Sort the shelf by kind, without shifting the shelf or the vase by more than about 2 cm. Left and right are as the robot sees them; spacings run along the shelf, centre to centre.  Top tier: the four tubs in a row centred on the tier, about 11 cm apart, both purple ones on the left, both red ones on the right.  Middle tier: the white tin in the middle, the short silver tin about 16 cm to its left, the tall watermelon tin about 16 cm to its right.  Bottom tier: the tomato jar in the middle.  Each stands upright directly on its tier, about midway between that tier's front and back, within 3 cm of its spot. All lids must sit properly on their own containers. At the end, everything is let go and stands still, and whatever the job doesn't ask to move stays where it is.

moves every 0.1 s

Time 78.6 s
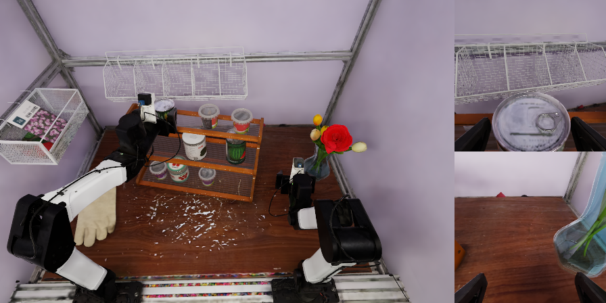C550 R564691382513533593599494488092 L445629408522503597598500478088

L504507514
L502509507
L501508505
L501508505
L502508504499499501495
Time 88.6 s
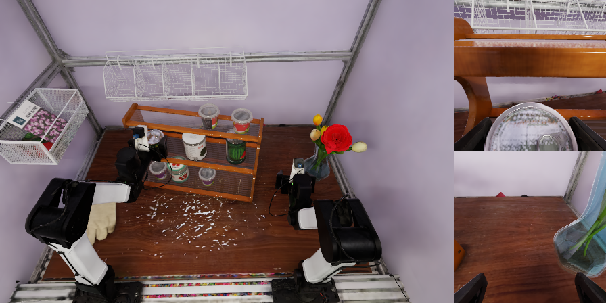C550 R564691382513533593599494488092 L430662407518502598598500482085

L500507500
L500506500
L500506500
L500506500
L500506500
L500505500
L500503500
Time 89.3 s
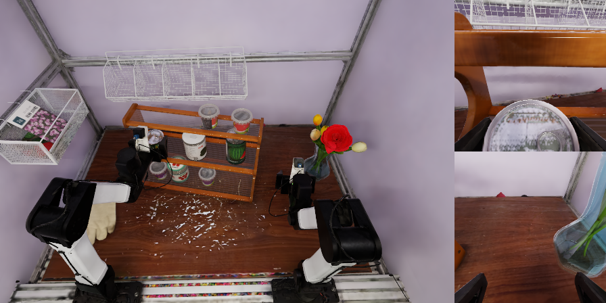C550 R564691382513533593599494488092 L430663407518503598598500482085

hold
hold
hold
hold
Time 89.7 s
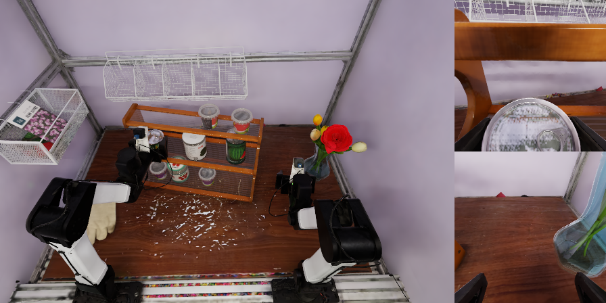C550 R564691382513533593599494488092 L430664407518504598598500482085

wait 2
L498499490
L496500480
L493500467
L492489460506500499500
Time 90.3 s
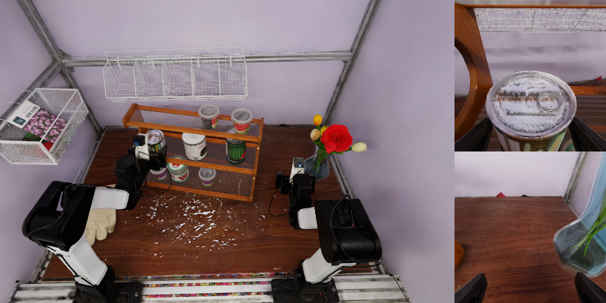C550 R564691382513533593599494488092 L429670400518510598598501481085

L493482463508500498500
L492485464509500498495
L492488464510500498495
L493489468510500498495
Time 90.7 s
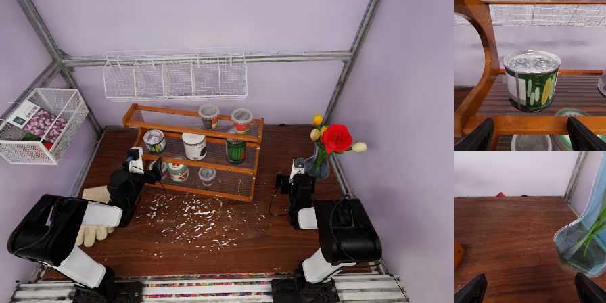C550 R564691382513533593599494488092 L427674388518510598598500481080

L494494474508500498500
L495496480508501498500
L496507483505501499500
L497517487503501499500
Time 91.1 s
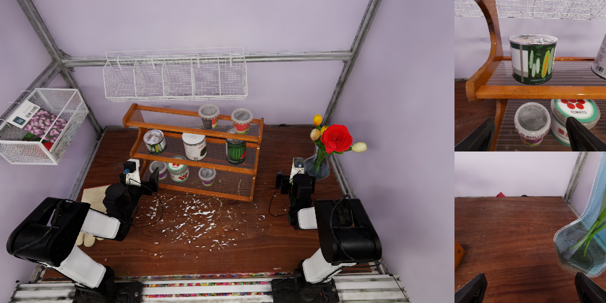C550 R564691382513533593599494488092 L425680380519511598598500481079

L499521491501502500500
L499520492499502500500
L499512494499502500500
L500508495499502501500
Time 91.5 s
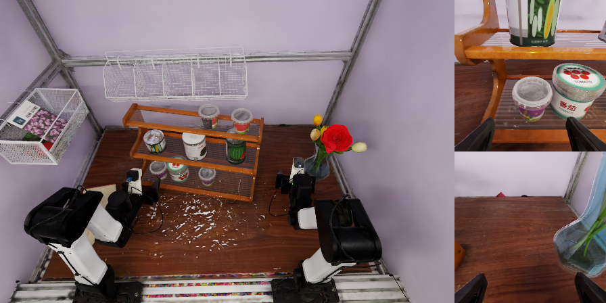C550 R564691382513533593599494488092 L424691377520519596598499480079

L500509496498502501500
L501508497
L501507497498501501500
L501505498498501501500
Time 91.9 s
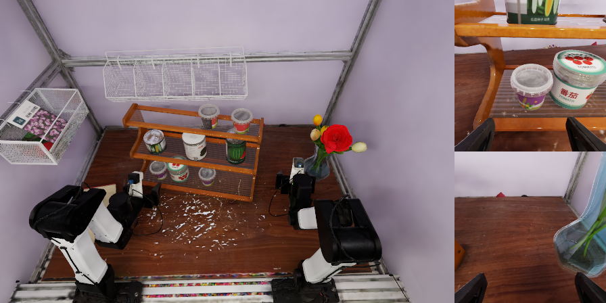C550 R564691382513533593599494488092 L424696376521524595598499479079

L500503499499501502500
L500504499498501502500
L500505498498501502500
L500507498497501502500
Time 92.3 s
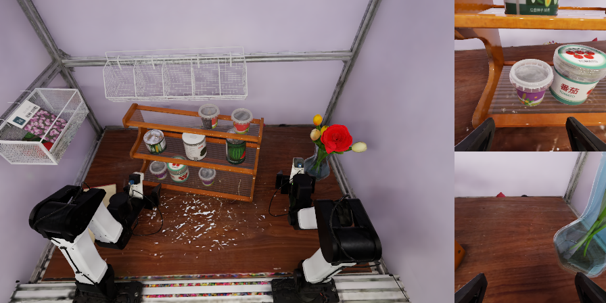C550 R564691382513533593599494488092 L424697375521526594598499478079

L500507498497501502500
L500506499
L500503499
hold
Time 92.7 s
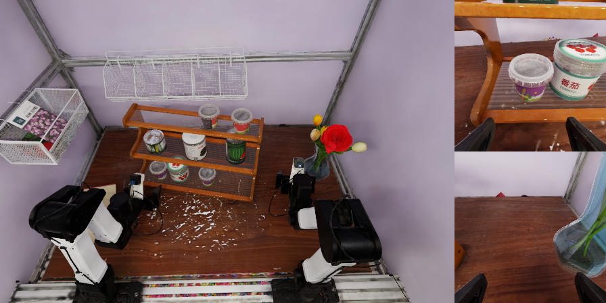C550 R564691382513533593599494488092 L424699375522529593597499478079

hold
hold
hold
hold
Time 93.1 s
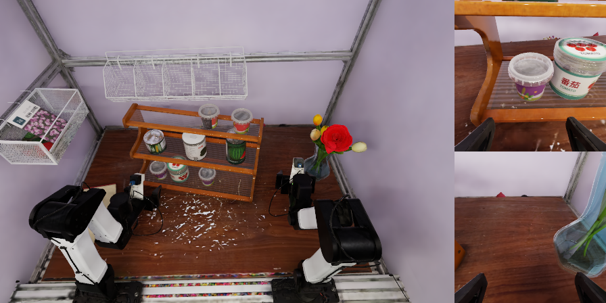C550 R564691382513533593599494488092 L424699375522530593597500477079

L503500513502499500495
L507502526503498500495
L509501535506496499500
L509494537509495498500
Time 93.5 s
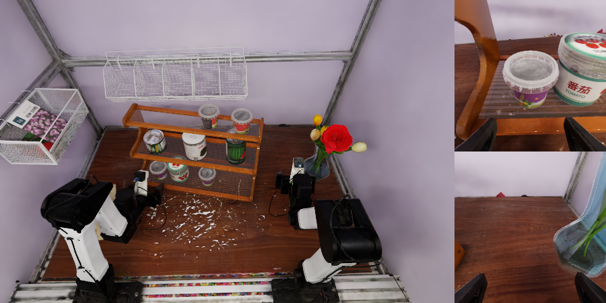C550 R564691382513533593599494488092 L426703381521531593597500478074

L507488534511495498500
L505484535512494497500
L504484534510495497500
L504486532508496497500
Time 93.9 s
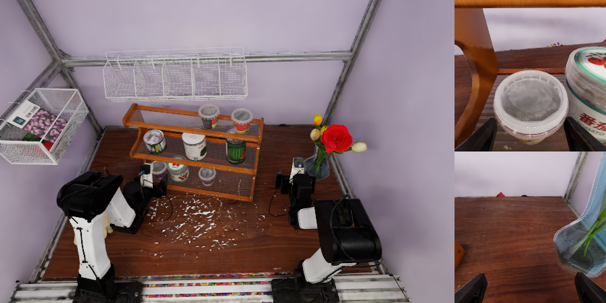C550 R564691382513533593599494488092 L428702391519523596598502480074

L503489521505497497500
L501494511503497498500
L501499504501498498500
L501500503
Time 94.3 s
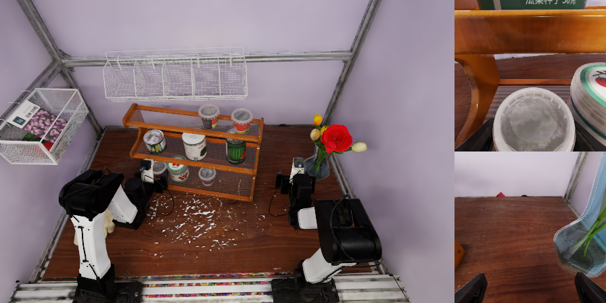C550 R564691382513533593599494488092 L428700395518520596598502482074

L501499503
L501498503501498498495
L501498503501498498495
L501498502501499499493
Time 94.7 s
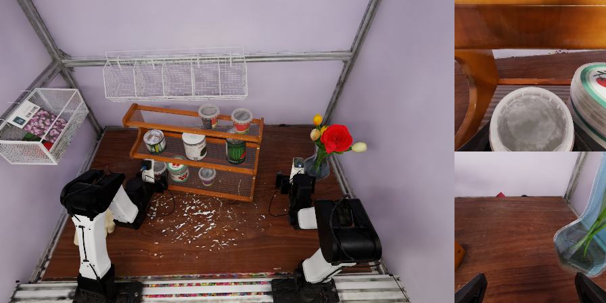C550 R564691382513533593599494488092 L428700395517520597598501482069

L499498501501499499493
L499497501501499499493
L499497501501500500493
L500498501501500500493
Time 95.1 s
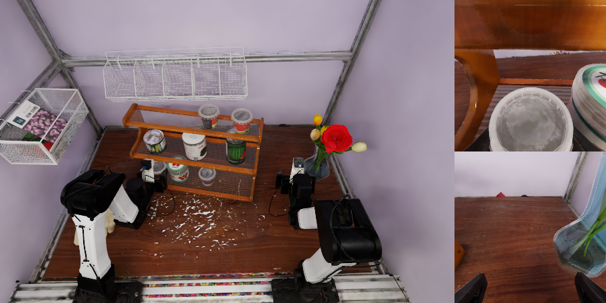C550 R564691382513533593599494488092 L428700395516520597599500483062

L500498501501500500493
L501498500501500500495
L500498500501500500495
L500483500501500500506
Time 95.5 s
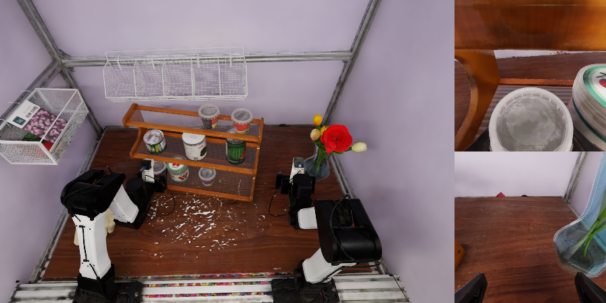C550 R564691382513533593599494488092 L428700395516520597599500484062

L500468500
L500467500
L500471500
L500491498
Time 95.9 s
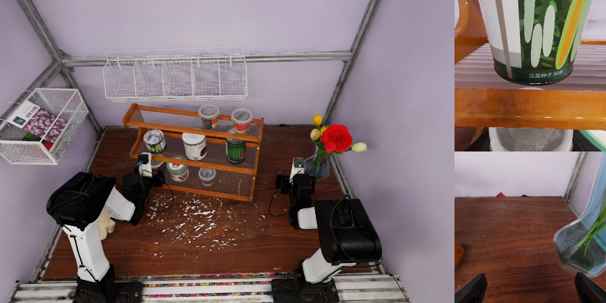C550 R564691382513533593599494488092 L428690396516515597599500484062

L500504498496500501500
L500502498497500501500
L500498498
L500497499
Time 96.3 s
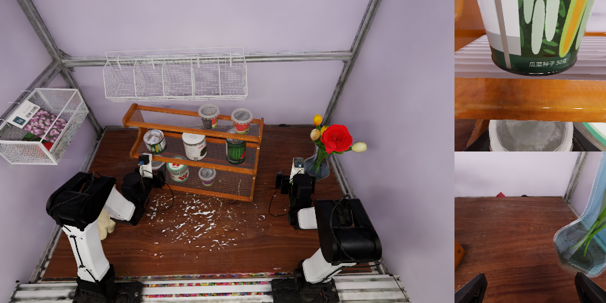C550 R564691382513533593599494488092 L428693396516519597599501484062

L501495499
L501494499
L501494499
L500496500
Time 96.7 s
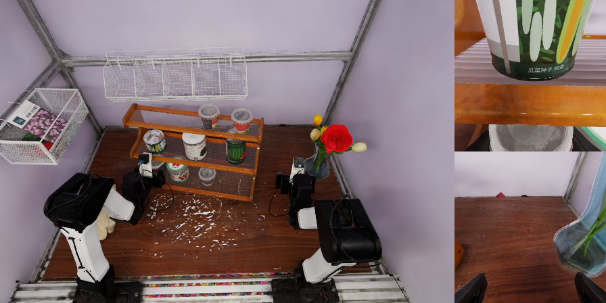C550 R564691382513533593599494488092 L428691396516519597599501484062

hold
hold
hold
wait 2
L496499490
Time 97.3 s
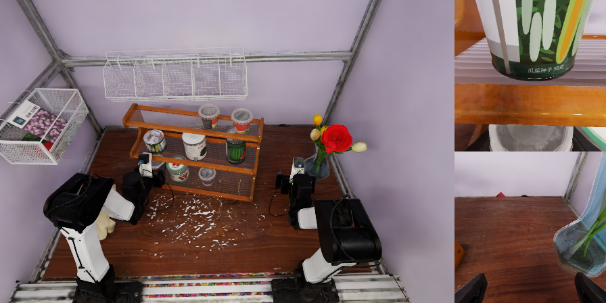C550 R564691382513533593599494488092 L428691395516520597599501484062

L493499481
L489498469
L487496463
L485493466503499499500
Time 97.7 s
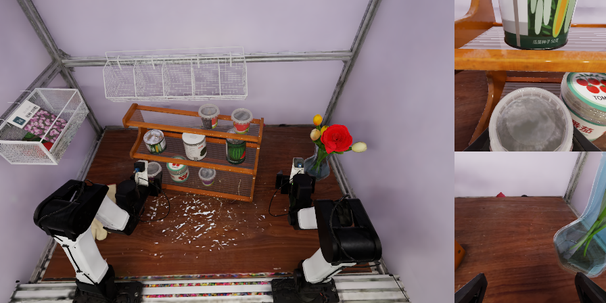C550 R564691382513533593599494488092 L426693386515523596599501484062

L486486467504499499500
L487481467504500499500
L490472473504500499500
L493471481
